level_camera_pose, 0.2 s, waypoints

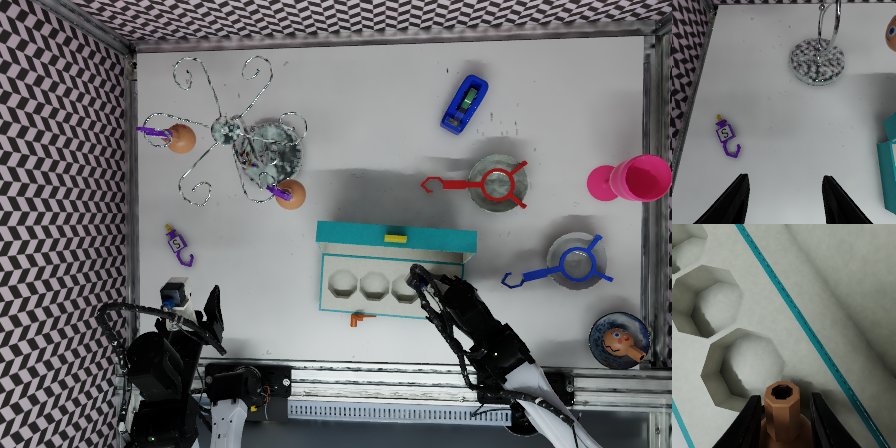R 91 1013 -149, -49 81 32, 56 1 83, 34. L -330 850 -145, -1 71 71, 100 0 0, 48. Camera 1071, -10 99 -2, 100 10 0
R523753213451581532556501583034 L418713214499571571600500500048

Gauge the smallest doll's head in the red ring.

R529752208461589526558501582034 L418713214499571571600500500049
